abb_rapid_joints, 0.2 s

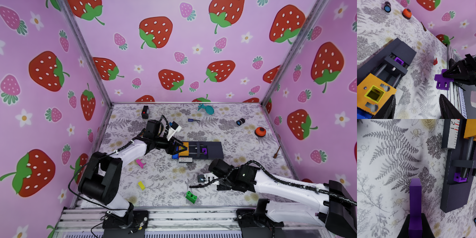R joints 59 66 39 -41 15 -37, 166 -117 92, 41 18 -89, 91 1 42, 11. L joints -21 92 52 -7 56 4, 298 42 159, 7 -92 -40, -78 -30 55, 57. Camera -123 66 883, 64 0 -77, -1 -100 0
T_ROB_R: MoveAbsJ [59.3,65.5,39.3,-41.5,15.4,-37.3], vmax, fine, tool0;
T_ROB_R: g_MoveTo 11.5;
T_ROB_L: MoveAbsJ [-20.8,91.8,52.3,-6.5,55.8,4.2], vmax, fine, tool0;
T_ROB_L: g_MoveTo 57.5;

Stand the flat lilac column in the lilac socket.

T_ROB_R: MoveAbsJ [58.0,62.8,37.0,-30.7,18.4,-33.0], vmax, fine, tool0;
T_ROB_R: g_MoveTo 0.0;
T_ROB_L: MoveAbsJ [-26.9,96.1,52.8,6.3,59.1,-6.2], vmax, fine, tool0;
